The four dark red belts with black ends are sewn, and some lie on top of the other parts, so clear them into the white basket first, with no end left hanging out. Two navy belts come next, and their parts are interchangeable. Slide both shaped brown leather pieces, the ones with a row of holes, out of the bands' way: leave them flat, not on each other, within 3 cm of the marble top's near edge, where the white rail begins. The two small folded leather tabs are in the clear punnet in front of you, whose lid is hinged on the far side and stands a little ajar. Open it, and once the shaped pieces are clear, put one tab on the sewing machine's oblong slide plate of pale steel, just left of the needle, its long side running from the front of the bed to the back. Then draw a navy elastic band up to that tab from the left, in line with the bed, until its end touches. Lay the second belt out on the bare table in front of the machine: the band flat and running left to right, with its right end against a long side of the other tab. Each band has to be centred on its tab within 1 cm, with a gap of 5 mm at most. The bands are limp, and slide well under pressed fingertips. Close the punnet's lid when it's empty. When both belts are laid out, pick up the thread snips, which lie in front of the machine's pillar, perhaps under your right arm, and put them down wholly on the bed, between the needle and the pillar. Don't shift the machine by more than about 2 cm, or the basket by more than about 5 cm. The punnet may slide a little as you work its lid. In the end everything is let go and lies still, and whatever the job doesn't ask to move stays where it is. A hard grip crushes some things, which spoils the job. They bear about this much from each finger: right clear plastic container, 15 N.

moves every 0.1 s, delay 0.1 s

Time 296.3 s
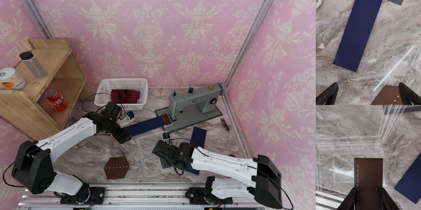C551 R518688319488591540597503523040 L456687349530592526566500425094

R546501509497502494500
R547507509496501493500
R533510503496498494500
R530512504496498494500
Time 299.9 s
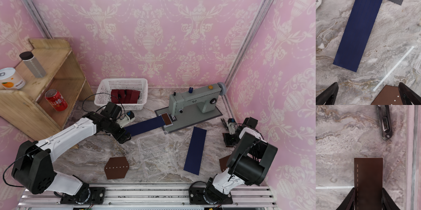C551 R605709349504593537600497498040 L456687349530592526566500425094

R494520499500499504500
R494519499500499504500
R494519499500499504500
R494518499500499504500
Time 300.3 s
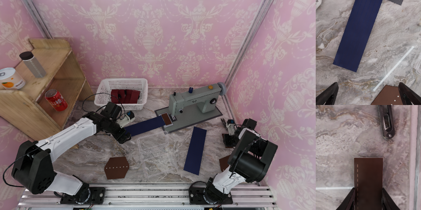C551 R606712349503593537600497498040 L456687349530592526566500425094

R493515499500499504500
R493513498500499504500
R492511498500499504500
R492511497500499504500
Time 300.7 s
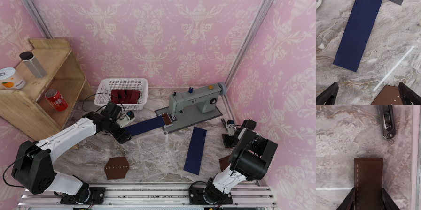C551 R606713349504593537600497498040 L456687349530592526566500425094

R491511497499499504500
R491511496499499504500
R493509497499499503500
R495505499
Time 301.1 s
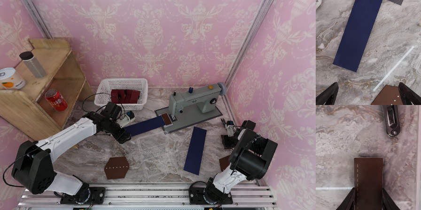C551 R605715348501593536600499498040 L456687349530592526566500425094

R498502501
hold
hold
hold
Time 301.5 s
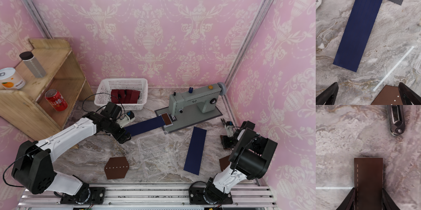C551 R604715349501593537600500498040 L456687349530592526566500425094

hold
R500500499500500500514
R500500499500500500512
R500500499500500500508
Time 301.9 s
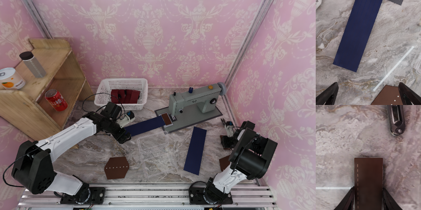C551 R604716349501593537600500498053 L456687349530592526566500425094

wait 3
R498485500
R497471501
R481459505501498500500
R466451510503497499500
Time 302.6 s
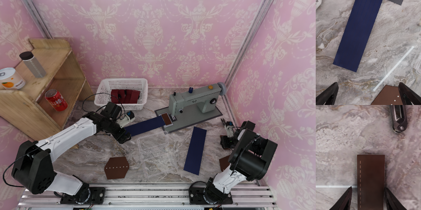C551 R603711348500593537600501499053 L456687349530592526566500425094

R455458511502497499500
R456467507500500500500
R463474504499503500500
R479481502499505500500
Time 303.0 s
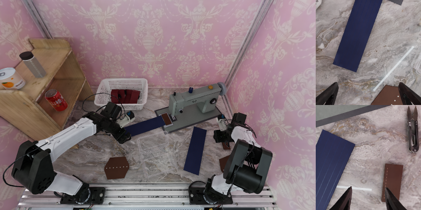C551 R587701352496592539600501508053 L456687349530592526566500425094

R479478504500505499500
R477475506501504498500
R469471509502503498500
R479475507502504498500
